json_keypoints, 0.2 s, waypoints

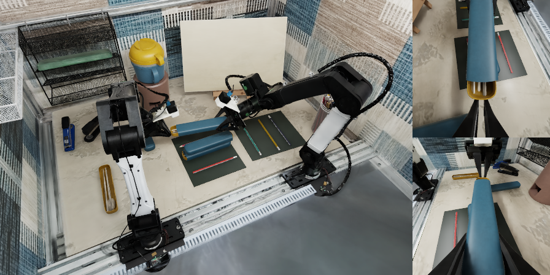R 262 -53 122, 18 87 -47, 98 -21 -1, 47. L 304 134 115, -17 -62 -76, -97 24 3, 8. Camera -382 294 851, 61 -28 -74, -42 -91 0
{"right": {"points": [240.0, -157.0, 178.5, 228.9, -46.1, 122.9, 294.1, -60.0, 122.1]}, "left": {"points": [324.3, 208.1, 206.4, 290.0, 136.9, 115.0, 317.1, 130.2, 114.3]}}

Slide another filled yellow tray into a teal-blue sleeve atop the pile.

{"right": {"points": [240.1, -157.0, 178.5, 251.3, -50.9, 122.6, 272.0, -55.3, 122.4]}, "left": {"points": [318.5, 195.5, 213.0, 288.1, 123.5, 120.9, 315.2, 117.3, 121.0]}}
